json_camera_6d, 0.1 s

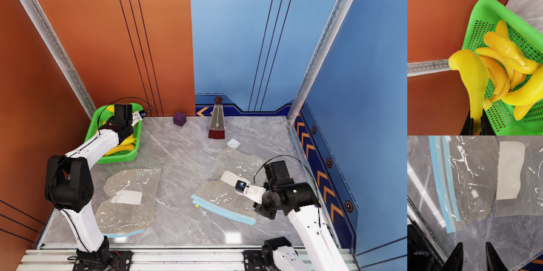R 195 240 733, -17 38 91, 42 -80 41, 27. L -391 -61 947, -48 -21 85, 36 84 41, 7. Camera 880, 0 -65 -76
{"right": {"position": [0.195, 0.240, 0.733], "rotation": [-0.889, -0.457, 0.024, 0.425, -0.805, 0.415], "gripper": 0.027}, "left": {"position": [-0.391, -0.061, 0.947], "rotation": [0.799, -0.506, 0.324, 0.363, 0.836, 0.411], "gripper": 0.007}}

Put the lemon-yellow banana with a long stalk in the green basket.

{"right": {"position": [0.213, 0.240, 0.714], "rotation": [-0.897, -0.441, 0.001, 0.399, -0.810, 0.429], "gripper": 0.028}, "left": {"position": [-0.418, -0.052, 0.992], "rotation": [0.796, -0.513, 0.322, 0.366, 0.831, 0.420], "gripper": 0.000}}
